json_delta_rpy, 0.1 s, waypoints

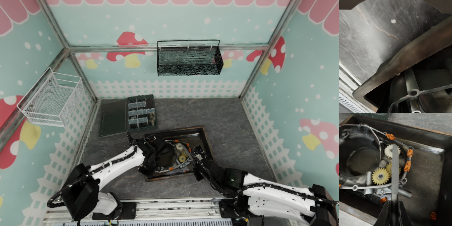R 191 -89 129, 64 36 -68, 47 -88 -2, 11. L 166 131 83, -3 -5 -100, 88 -47 0, 8. Camera -86 55 886, 62 -2 -79, -1 -100 1

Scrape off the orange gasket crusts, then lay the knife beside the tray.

{"right": {"position": {"x": 1.0, "y": 2.8, "z": 3.1}, "rotation": {"roll": 0.8, "pitch": -0.7, "yaw": 0.0}, "grip": 0.00}, "left": {"position": {"x": 0.6, "y": 0.5, "z": -0.5}, "rotation": {"roll": 0.4, "pitch": 0.2, "yaw": 0.4}, "grip": 0.00}}
